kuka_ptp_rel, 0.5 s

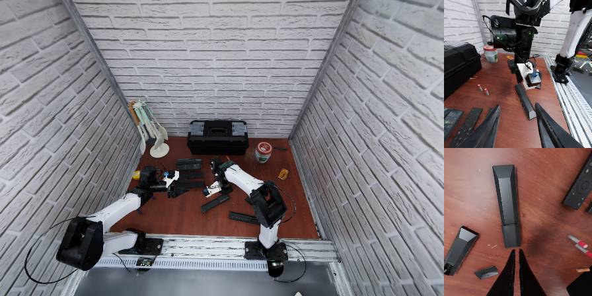R joints 38 103 77 -60 -6 -81, 267 -84 86, -1 13 -99, 89 46 5, 6. L joints -11 70 31 8 63 24, 247 93 191, 18 -96 -23, -98 -20 6, 55. Camera -112 -102 932, 63 2 -77, 3 -100 -1

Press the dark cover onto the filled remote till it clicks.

R: PTP_REL {A1 0.73, A2 1.86, A3 -1.21, A4 2.35, A5 0.81, A6 -0.40}
R: GRIP(6.4)
L: PTP_REL {A1 -0.08, A2 0.18, A3 -0.02, A4 0.62, A5 -0.11, A6 -0.57}
L: GRIP(55.7)
